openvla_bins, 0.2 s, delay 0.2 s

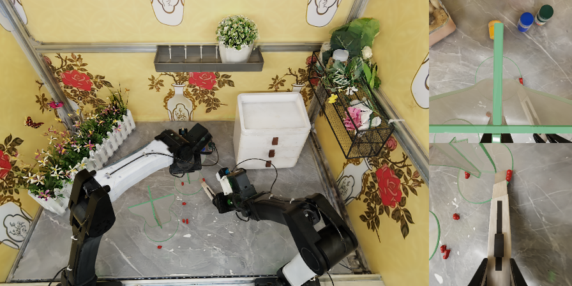R 12 216 926, -53 19 83, 83 -8 55, 25. L -99 84 891, -5 28 96, 99 -9 8, 5. Camera 894, 1 -64 -76

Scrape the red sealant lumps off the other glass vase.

134 126 129 128 131 131 0 128 128 128 128 128 128 0
